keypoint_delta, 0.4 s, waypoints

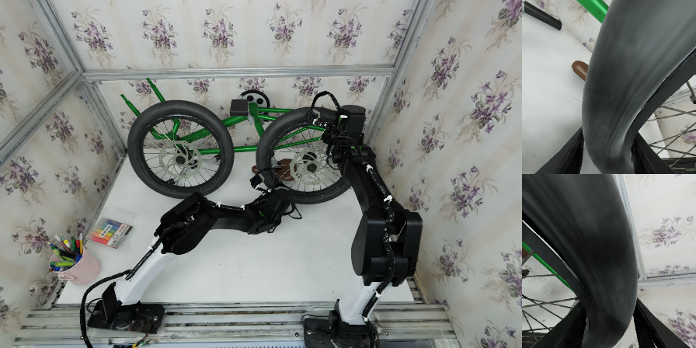R 239 501 680, 8 27 96, 38 -90 22, 58. L 51 759 618, 9 29 95, 74 -66 13, 56. Camera 840, 0 74 67, 100 0 0

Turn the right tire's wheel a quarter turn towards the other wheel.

R497507522519486497487565485 L498508505473545490533491497
